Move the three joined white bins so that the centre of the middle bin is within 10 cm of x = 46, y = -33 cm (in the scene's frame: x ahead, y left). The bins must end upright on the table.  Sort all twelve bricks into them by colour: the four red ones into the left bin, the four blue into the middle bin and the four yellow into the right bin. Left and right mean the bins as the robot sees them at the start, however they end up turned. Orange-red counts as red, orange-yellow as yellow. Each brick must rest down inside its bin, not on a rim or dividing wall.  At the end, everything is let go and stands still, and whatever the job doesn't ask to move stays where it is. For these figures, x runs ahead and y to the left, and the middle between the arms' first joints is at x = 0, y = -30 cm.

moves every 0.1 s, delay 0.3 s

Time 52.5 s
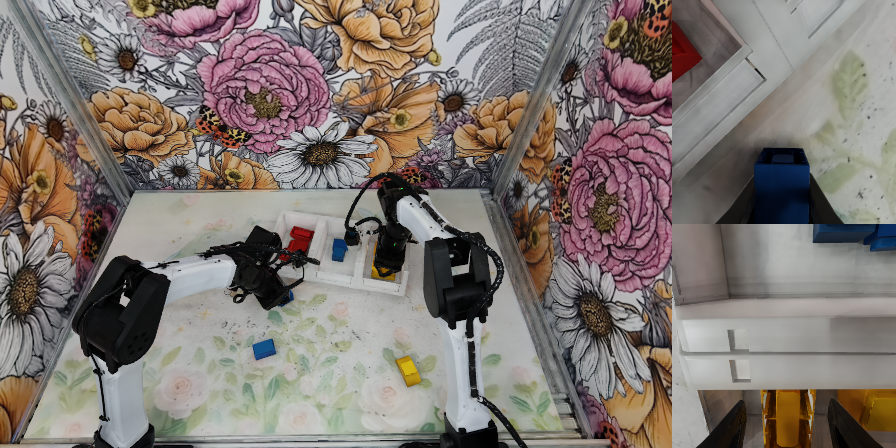C549 R530713397488599501520501598058 L466720380534591523557499418031

R508447456501526499500 L502442501501499500490
R512459434501538499500 L514425511504489498490
R512470428502546499500 L523418517506479498490
R511485431504551499500 L534430522508466498490
R510495437506554499500 L538447525507457498490
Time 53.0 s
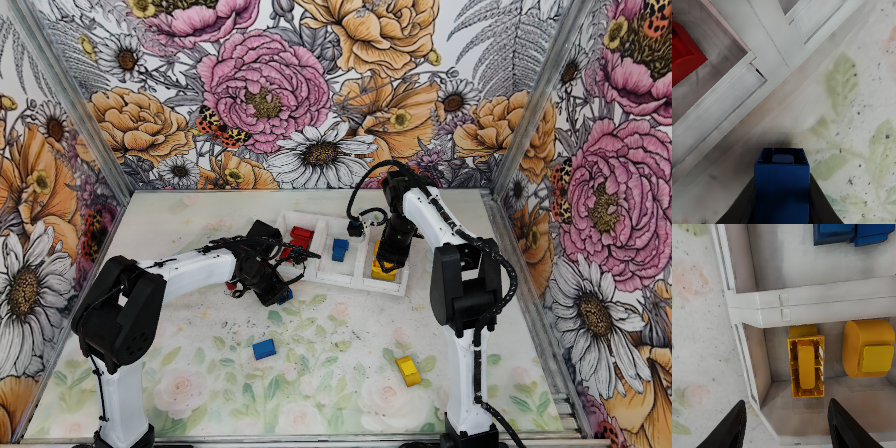C549 R532699385488599501537503593058 L467712381533592522558498419031

R511503440508553499500 L538470529507450496490
R512507441509553500500 L536487534507445494490
R512515442509541500500 L532501535507452494490
R512522443509531500500 L533503537508460494490
R509534460507519500500 L522517531507473496490
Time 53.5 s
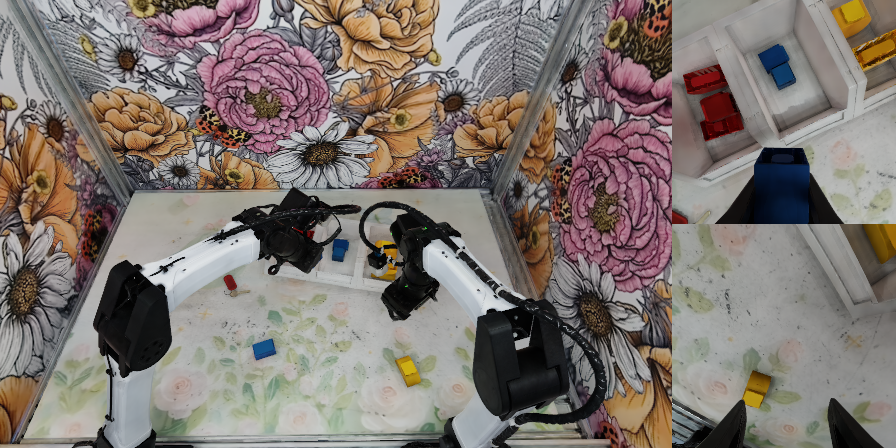C549 R536699351493600504582503557058 L489692390526586544586500449031

R506541477507512500500 L512531524506482498490
R502539500507508500500 L499539513504489501490
R499534512509505500500 L497539511504492500490
R496523521510504501500 L498530509505495500490
R496518521510502501500 L500521510506496499490
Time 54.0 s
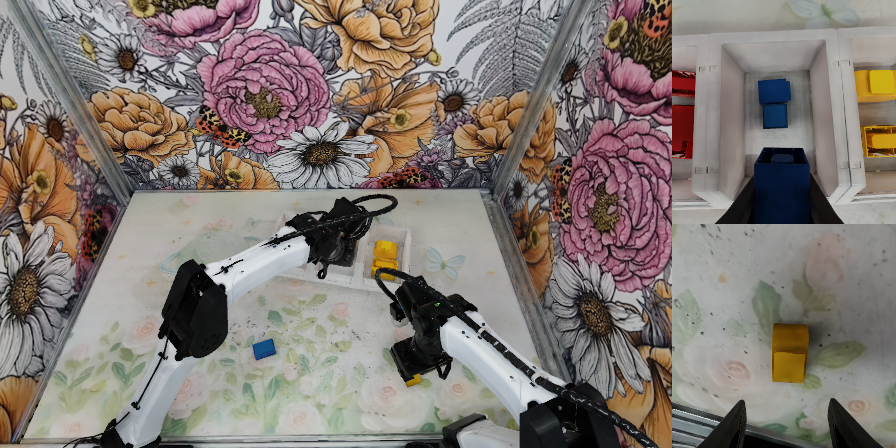C549 R540714328495600504593503536058 L500704399514584553597498477031

R497509519509502500500 L501507511506496498490
R498503515508501500500 L501498510506496498490
R499499512507501500500 L500494509506497499490
R500499509506501499500 L498495507505497500490
R501499507505501499500 L497495506504497501490
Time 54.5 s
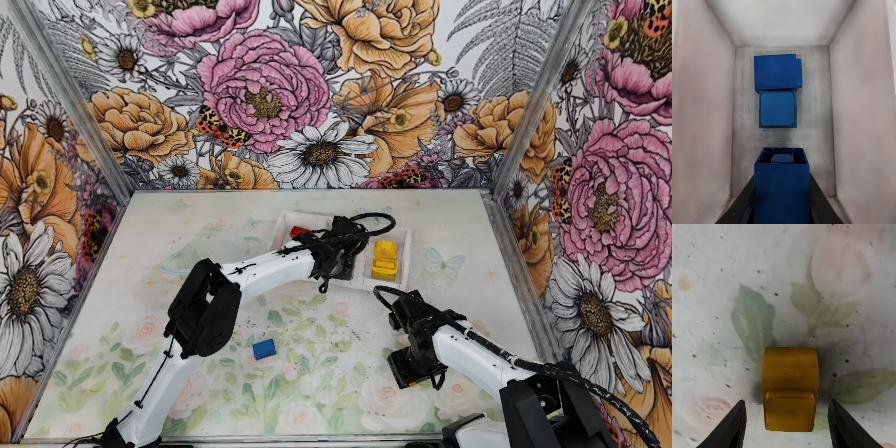C549 R539722331494599508594503534058 L500715399513584553598498478031

R501499506504501499500 L497494506504497501490
R502499505504501499500 L498494505503497501490
R501498504503501499500 L499494504503498500490
R500498503 L500495503
R500499502 L501496502
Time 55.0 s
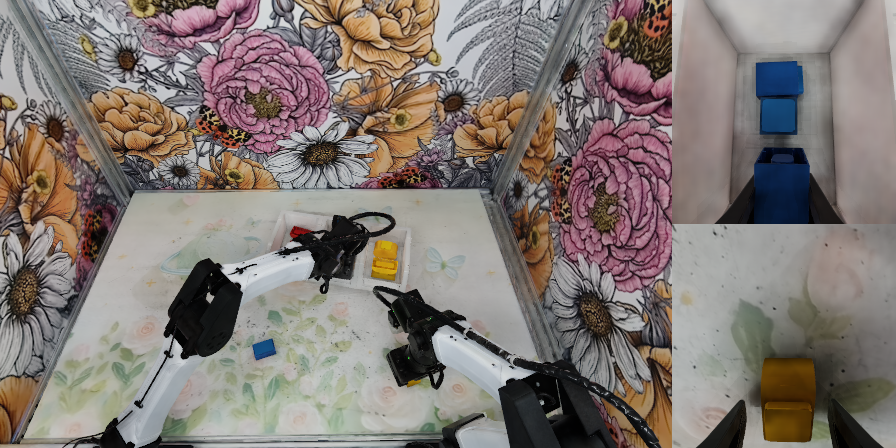C549 R539722333495599511594501534058 L499715400512582556598499480031

L501497501
L501497500
L501497500
L501498500
L501498500
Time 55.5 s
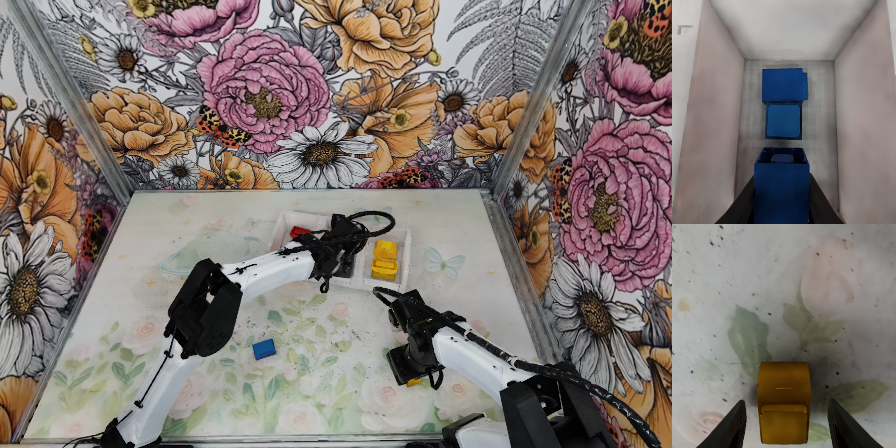C549 R539722334495599513594500534058 L499714401511581557598500481031

L501498500
L501498500
L501498499
L501498500
L501498500
L501498499
L501498500
L501498500
L501498499
L501498499
R499499500500500500460 L501498500500500500523
R499499500500500500460 L500498500500500500523
R499499500500500500462 L500488500500500500521
R500499500500500500471 L500479500
R500491500500500500471 L498460498499501500500
R500482500500500500471 L496446495498502501500
R499464507501502500490 L483450479494511507500
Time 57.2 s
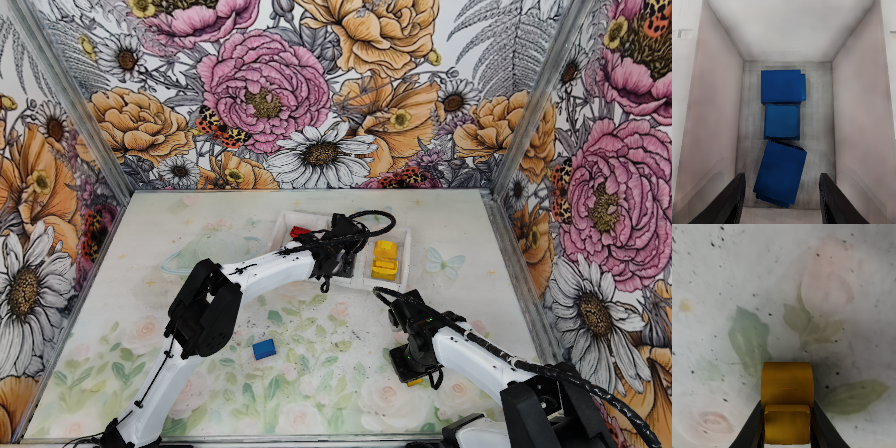C549 R539722334495599513594500534030 L500712401512581558598499481053

R498451513501503500490 L471457464490519513500
R498449532501509500490 L457479446484531519500
R499453546499514499490 L450500435480539523500
R500466559498519498490 L445521430478545524500
R499475566499521497490 L445529431478548522500
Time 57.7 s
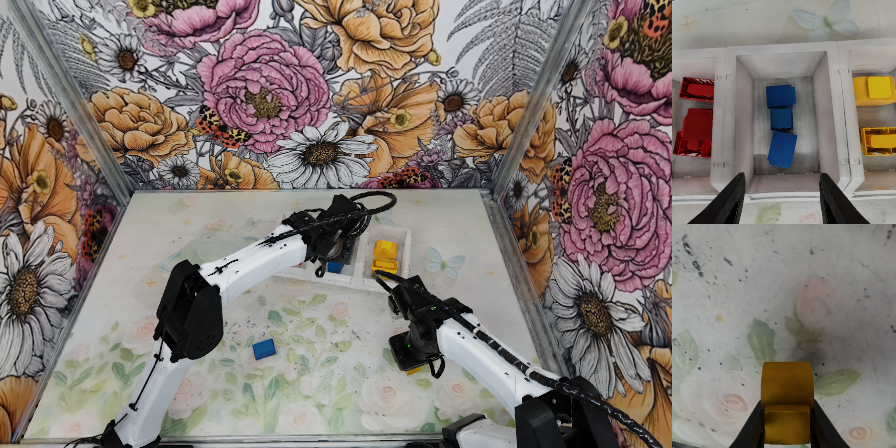C549 R536707340493598518595501532030 L497692395515583553595503468053

R499481570500522498490 L448530431478551517500
R499484574502523499490 L451527431479552512500
R499487577503524499490 L451527430482546507500
R499490577503524499490 L451529428485539504500
R498496577502520499490 L457535436490527501500
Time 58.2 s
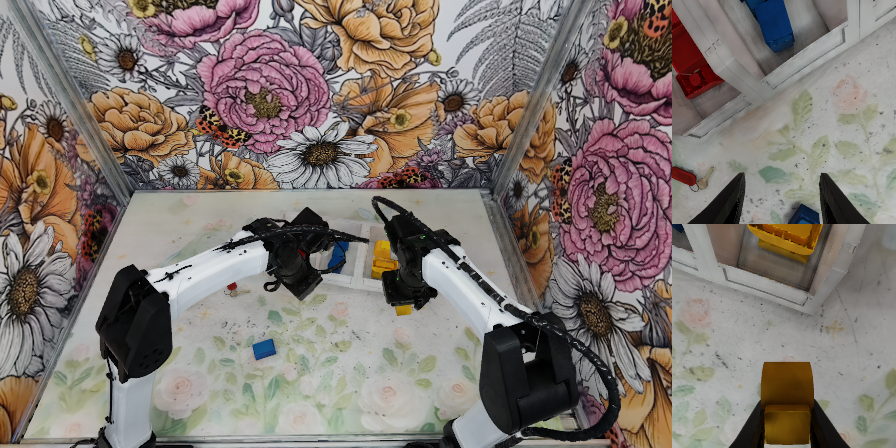C549 R534694369498598521600500507030 L475699370512597522562510422053

R499502576501517499490 L466538448494517498500
R501517564499511499490 L482539472497509497500
R502529552497507498490 L495538489499505497500
R504542527496504498490 L504531502500503496500
R504548513496502498490 L504530503499502498500
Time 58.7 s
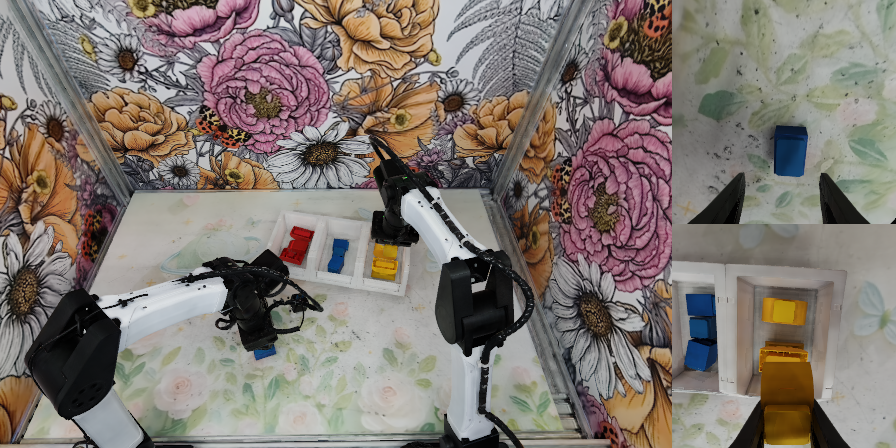C549 R531690404502596528599503484031 L457712345511599504534500406053

R504544502497501498490 L501525499497501499500
R503539505 L498518495496501500500
R502528507 L496513493495501501500
R502521507 L495512492495501501500
R503515506 L494512491494501501500
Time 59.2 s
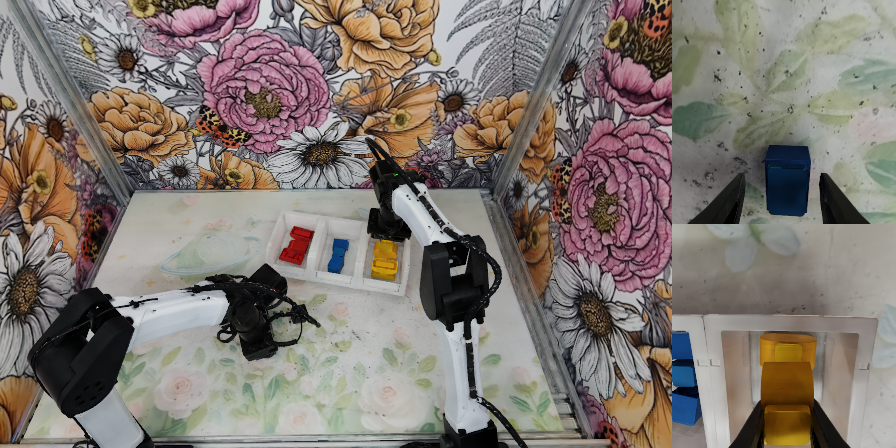C549 R531703409504597524598501482031 L459719348515599509533503406053

R503514503 L494512491494501502500
R504514502 L493511491495501502500
R504514501 L494507493496501502500
R504513501 L496503495
R503510500 L498501498
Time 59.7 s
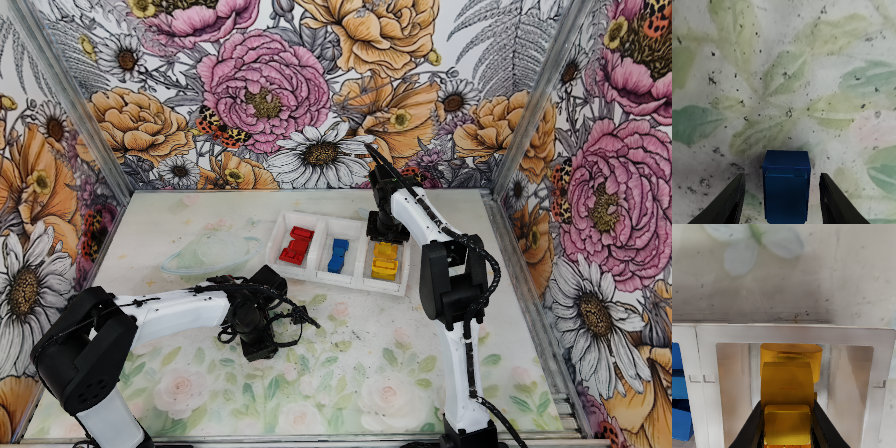C549 R531705411503597526598502482031 L459721347515599506532501405053

R502505500 L499500499
hold
hold
hold
hold
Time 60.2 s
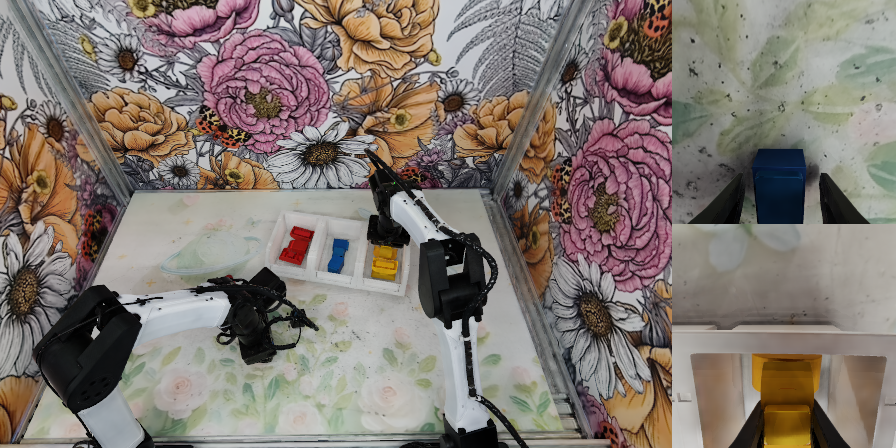C549 R532709411505597524598500481031 L458722346514599504531499405053

hold
R500499500500500500514 L501499502501500500460
R499499500500500500513 L501499502501499500460
R500489500500500500512 L501499502501499500465
R500479499 L501499502501500499470
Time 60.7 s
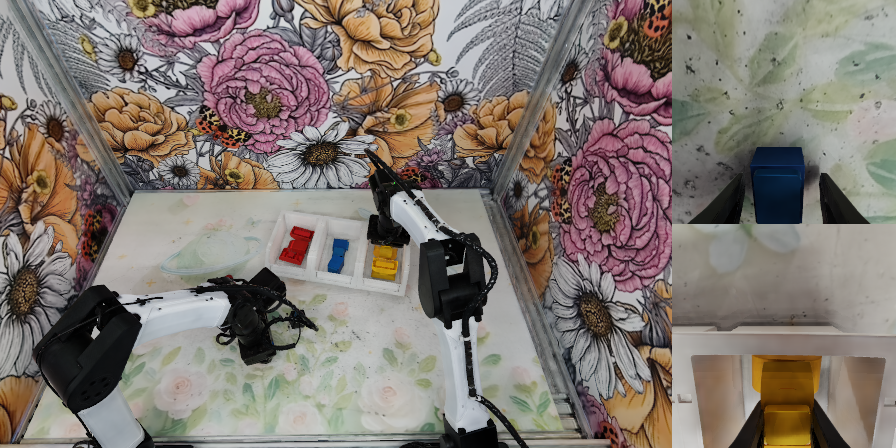C549 R532709411505597524598500481031 L458722346514599504531499405034

R499463489501500502500 L501489503501499499470
R498451478502500503500 L502479504501498499470
R496452450504499506500 L510462517505491499490
R493451428506498509500 L518447530509484497490
R491462418508498512500 L528443546515473495490
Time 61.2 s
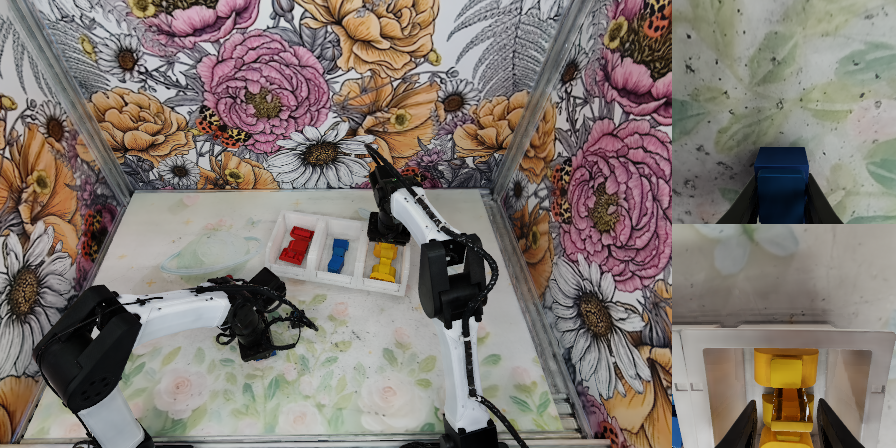C549 R532705410505597523598500481042 L458721346513599503532499405031

R483470426511497514500 L532447554518465494490
R481483443511498513500 L535458559518460492490
R483490455509498512500 L536468562518457490490
R485491479508499509500 L537474566518455486490
R488491493506499507500 L539472570521455482490
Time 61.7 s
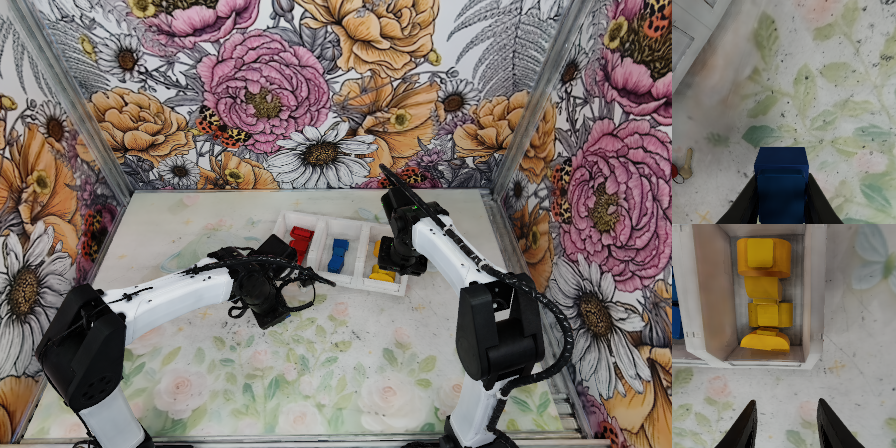C549 R533694376497596527598508482042 L470701363518595524557510419031

R489490503505499506500 L543470573523457478490
R491492502504498505500 L545469575524458476490
R492493500503498504500 L547474578520467479490
R493493499502498503500 L548479579517474482490
R494493499502498503500 L539498566512484488490
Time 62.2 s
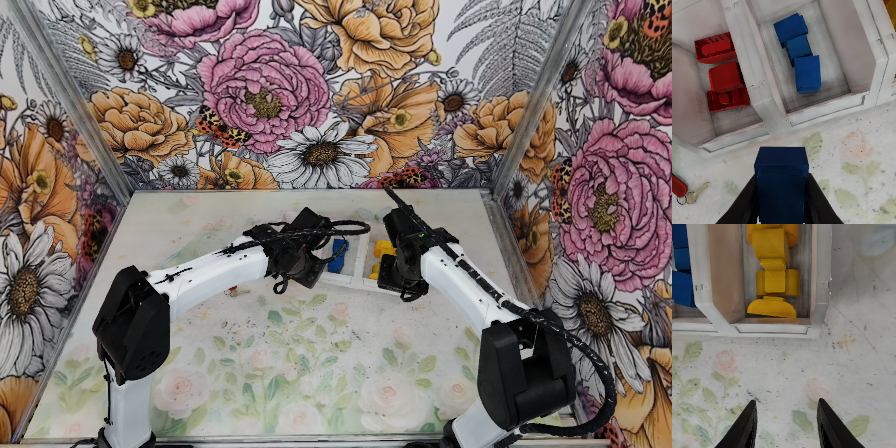C549 R531694371493595531597513481042 L486694388515584552591509459031

R495494499502499502500 L526517548506490494490
R497496500 L509538525502493499490
L500546514501495501490
L496540506502496500490
L499529507505496498490
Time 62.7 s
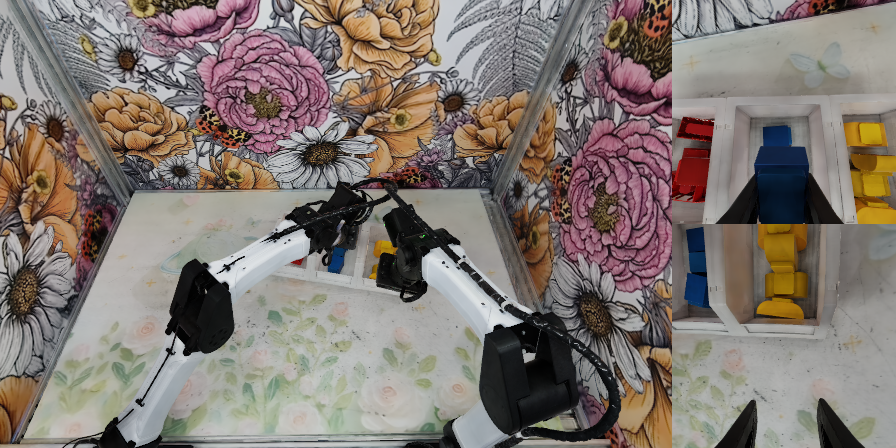C549 R530692371490594534597517483042 L504697412517575564597498477031

L502512510506496497490
L504498512507497496490
L502497508505497498490
L501499507504497498490
L500500506504497499490
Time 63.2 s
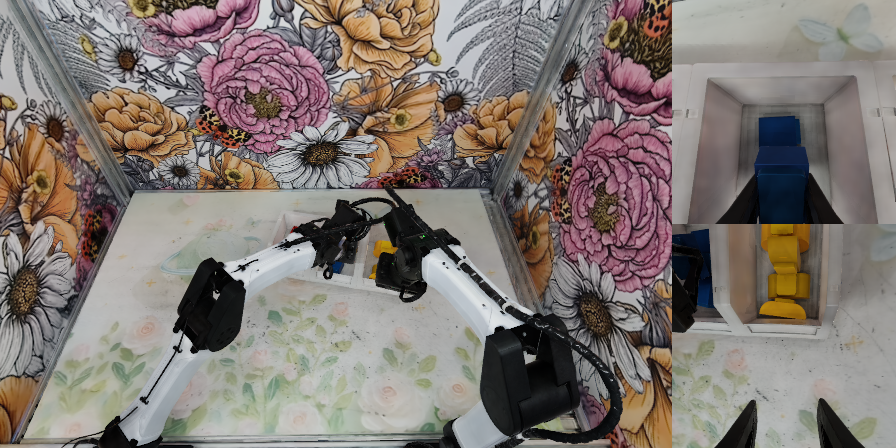C549 R529692371490594534597517483042 L502710411515576563598500478031

L500500506504497499490
L499501505503498500490
L499502503
L500502501
L499502500
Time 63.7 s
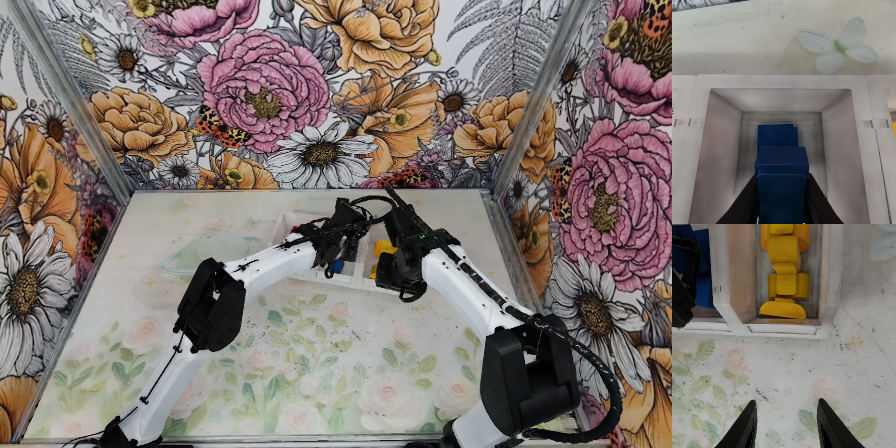C549 R529692371490594534597517483042 L503709413515574566598499480031

hold
hold
hold
hold
hold
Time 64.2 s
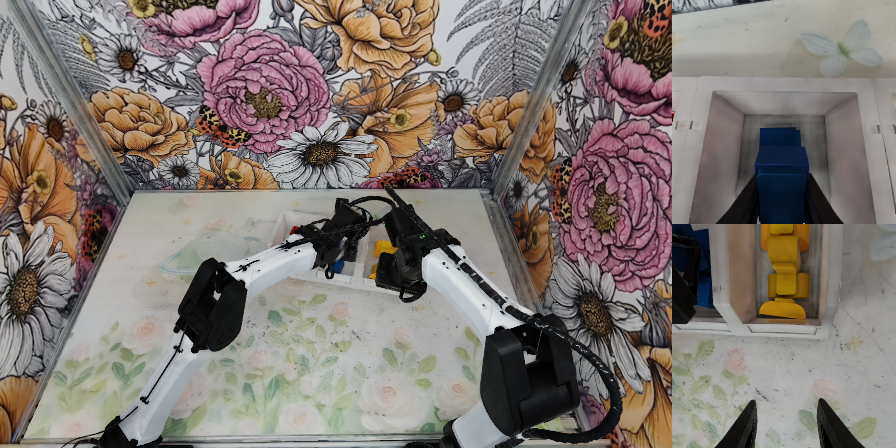C549 R529692371490594534597517483042 L502710413514573567598499480031

L501499499500500500514
L501499500500500500513
L500490499500500500511
L500482499
L494467491
L489452484
L482449475
